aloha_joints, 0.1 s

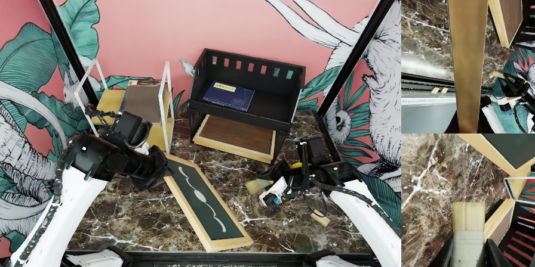R joints 14 65 60 -57 -29 -116, 237 -156 199, 27 58 -77, 58 54 61, 37. L joints -28 71 95 -85 19 -66, 195 142 316, 25 -50 -83, 48 -68 56, 14. Camera -120 52 880, 63 0 -77, 1 -100 0
[-0.486, 1.244, 1.657, -1.485, 0.328, -1.150, 0.15, 0.245, 1.143, 1.053, -0.987, -0.506, -2.019, 0.40]

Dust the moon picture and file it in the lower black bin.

[-0.509, 1.192, 1.749, -1.436, 0.326, -1.024, 0.00, 0.204, 1.162, 1.076, -1.037, -0.499, -2.020, 0.00]
